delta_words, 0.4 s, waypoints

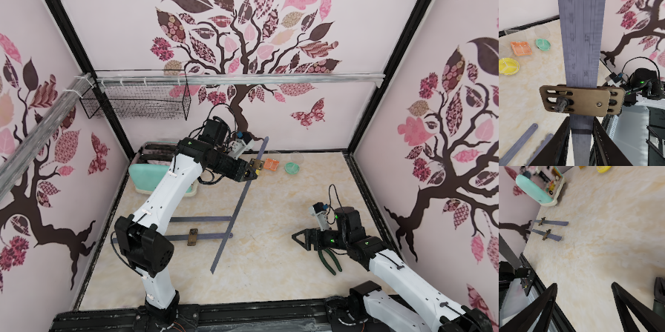R 199 770 364, -69 61 38, 72 57 39, 74. L 14 585 486, 74 65 17, 56 -48 -67, 27. Camera 889, 1 74 67, 100 -2 0

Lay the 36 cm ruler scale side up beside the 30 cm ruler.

R right 59 down 33 near 25 tipaway 3 cw 1 tipright 18 open 1 L left 26 down 42 near 18 tipaway 3 cw 7 tipleft 17 close 27
